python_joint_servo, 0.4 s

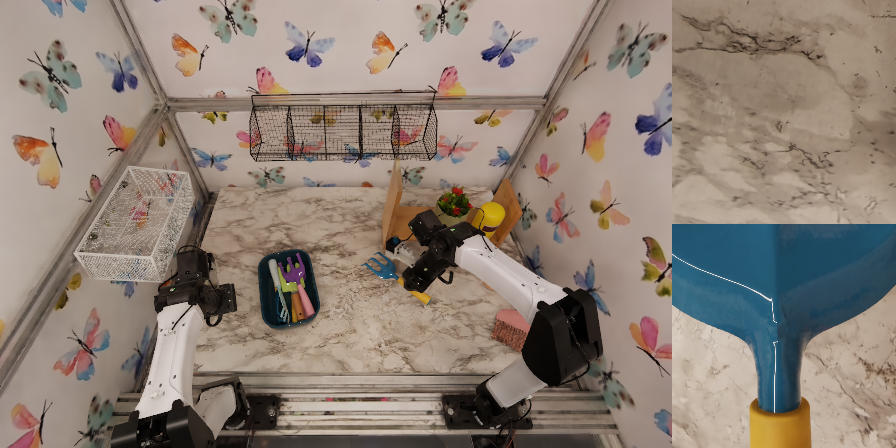R joints 25 93 76 -64 -10 -20, 278 -140 140, 6 24 -97, 72 -69 -12, 20. L joints 14 61 48 -54 1 0, 228 357 141, 38 9 -92, 23 -97 0, 59. Camera -108 55 894, 62 0 -79, 0 -100 -1
right.servo_j([0.445, 1.615, 1.322, -1.112, -0.173, -0.351])
right.gripper.move(0.020)
left.servo_j([0.243, 1.066, 0.845, -0.949, 0.018, 0.000])
left.gripper.move(0.059)

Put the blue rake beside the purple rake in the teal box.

right.servo_j([0.750, 1.862, 1.613, -1.022, -0.204, 0.230])
right.gripper.move(0.000)
left.gripper.move(0.060)
